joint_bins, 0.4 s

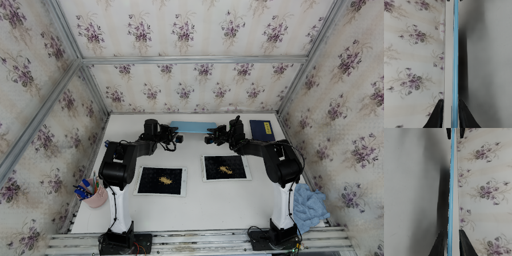R joints 16 122 71 25 -30 -81, 510 -69 96, 62 69 -37, 51 1 86, 16. L joints -11 121 69 26 33 84, 520 113 100, 64 -68 -36, -49 0 -87, 16. Camera -129 56 882, 65 -3 -76, -3 -100 2

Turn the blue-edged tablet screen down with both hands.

133 132 124 142 134 131 128 122 132 123 144 120 124 128
